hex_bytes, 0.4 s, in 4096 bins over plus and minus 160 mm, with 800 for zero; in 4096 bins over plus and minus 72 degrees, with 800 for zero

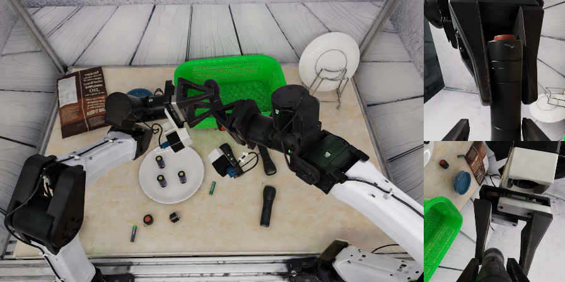R 12 483 336, -76 33 56, -40 -92 -1, 27. L -9 478 371, 98 -20 -1, 20 98 0, 47. Camera 800, -1 87 49, 100 1 0

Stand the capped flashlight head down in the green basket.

5447A48B6895735ACCFFF66496F82C7FE715589717
